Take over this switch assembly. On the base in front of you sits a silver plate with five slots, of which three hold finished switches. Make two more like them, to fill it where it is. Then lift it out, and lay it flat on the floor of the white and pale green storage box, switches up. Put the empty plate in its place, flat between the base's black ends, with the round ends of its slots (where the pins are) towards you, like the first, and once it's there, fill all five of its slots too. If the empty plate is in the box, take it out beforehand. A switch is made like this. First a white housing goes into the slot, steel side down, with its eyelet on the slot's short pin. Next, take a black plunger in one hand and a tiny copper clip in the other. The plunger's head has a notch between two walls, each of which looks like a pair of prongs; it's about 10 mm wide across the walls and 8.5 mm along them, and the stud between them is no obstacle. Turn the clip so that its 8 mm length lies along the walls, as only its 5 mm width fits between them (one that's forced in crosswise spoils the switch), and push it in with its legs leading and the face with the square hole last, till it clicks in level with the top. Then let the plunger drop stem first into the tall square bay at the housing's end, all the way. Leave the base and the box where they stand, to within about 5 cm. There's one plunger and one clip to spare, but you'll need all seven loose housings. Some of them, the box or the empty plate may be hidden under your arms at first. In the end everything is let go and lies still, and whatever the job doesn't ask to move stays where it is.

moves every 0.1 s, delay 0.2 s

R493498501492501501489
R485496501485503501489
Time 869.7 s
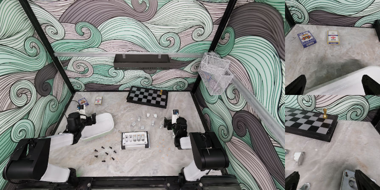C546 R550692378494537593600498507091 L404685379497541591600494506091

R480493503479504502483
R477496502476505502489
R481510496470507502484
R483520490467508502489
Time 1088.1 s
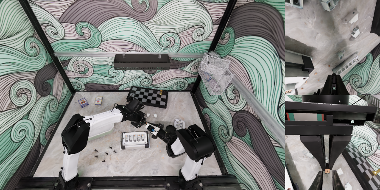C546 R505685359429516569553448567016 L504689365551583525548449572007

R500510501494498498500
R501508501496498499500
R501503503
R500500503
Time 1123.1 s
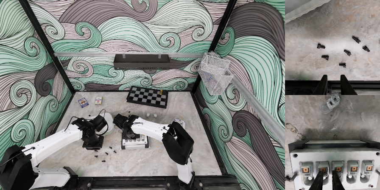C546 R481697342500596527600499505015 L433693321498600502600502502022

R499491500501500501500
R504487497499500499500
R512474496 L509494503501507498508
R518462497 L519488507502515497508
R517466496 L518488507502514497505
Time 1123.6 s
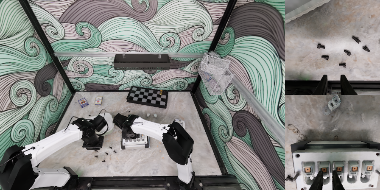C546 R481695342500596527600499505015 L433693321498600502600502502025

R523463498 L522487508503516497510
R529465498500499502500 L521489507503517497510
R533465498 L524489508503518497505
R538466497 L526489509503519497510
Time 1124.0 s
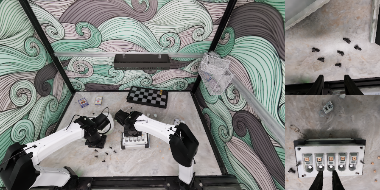C546 R486686342500596527600499504015 L439690323501600504599500487039

R542471495499497501500 L527490509503519496510
R542478493498496500500 L527491509503519496506
R545483492498496500500 L528492510504520496511
R544485492498496500500 L530492511504520496510
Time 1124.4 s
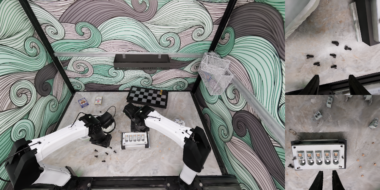C546 R497675344497596529600502503015 L446688326503600506595498470048

R543487493499496501500 L529493511504520495505
R543488495500496501500 L529493511504520495510
R543491496501495501500 L530494510504520495510
R542492497501495500500 L531494510504520495506
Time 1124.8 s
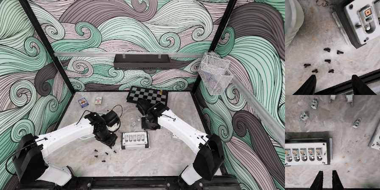C546 R511670345496596529600503502015 L453687328506600507589498454062

R541499495500495499500 L535495511504523495510
R541506493499495498500 L537495512505525494510
R527508492498495499500 L529495510504519495505
R512504494499495500500 L530496510504521495511
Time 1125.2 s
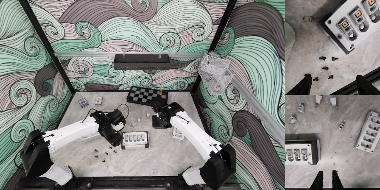C546 R526669345497596530600502501015 L461687331510599508577497437077

R500500497501495501500 L533496511504523495510
R498500496501496501500 L539499512505527494509
R498500497501497501500 L541501511505528494500
R499499497501497501500 L541502511505529494500
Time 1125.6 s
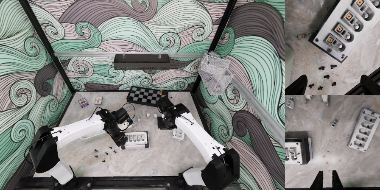C546 R530670345498596528600501503015 L468688334513599507563497423088

R499498498 L542503512505529493500
R499499499 L533501509504522494500
L529503508504521494500
L528503507504519494500
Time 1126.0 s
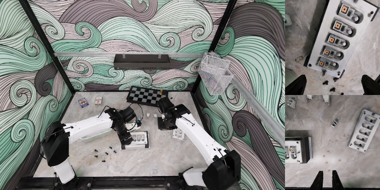C546 R530670344497596529600501505015 L478691337518598506540499409090

L528504507503519494500
L524502505503515494500
L521503504502513494500
L518503503502512494500
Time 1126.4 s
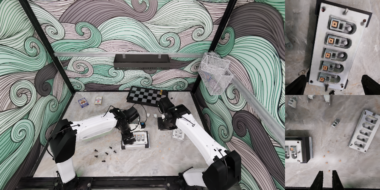C546 R530670344497596529600502505015 L483693338520598505527500404090

L517505502502512495500
L516505502502511495500
L515506502502511495500
L514507501501510495500
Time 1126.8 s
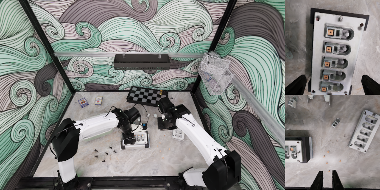C546 R530670344497596529600502505015 L484695339522597505519501402090

L513508500501509496500
L510506499500507497500
L508505498499505498500
L507503497499504498500
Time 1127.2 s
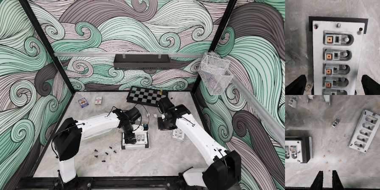C546 R530670344497596529600502505015 L486696340525597505512502401090

L506503497499503498500
L506502497499503498500
L506502497499503498500
L506502497499502498500
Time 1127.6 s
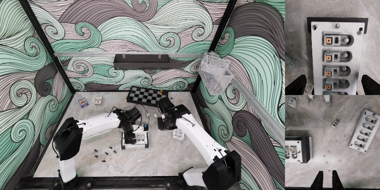C546 R530670344497596529600502505015 L487697340525597505510502401090

L504501498
L503500499
hold
hold
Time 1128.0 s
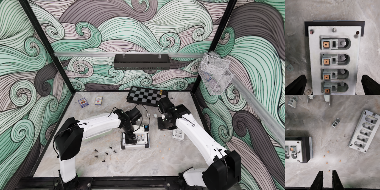C546 R530670344497596529600502505015 L488697339527596504509501400090

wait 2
L500504500
L500507500
L500510500
L500511500
L500509501
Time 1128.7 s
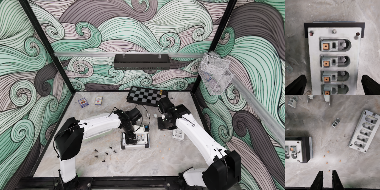C546 R530670344497596529600502505015 L488699339527596503509501400090

L500508501
L500508501
L500507501
L500505501
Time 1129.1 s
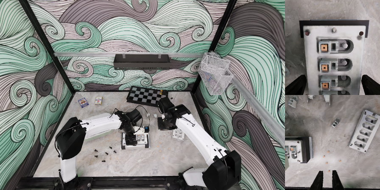C546 R530670344497596529600502505015 L488701339527596503509501400090

L500503500
hold
hold
hold
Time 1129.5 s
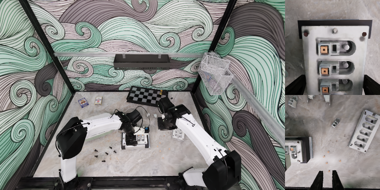C546 R530670344497596529600502505015 L489702340527596503509501400090

hold
L499500500500500500470
L499500500500500500470
L499499500500500500481
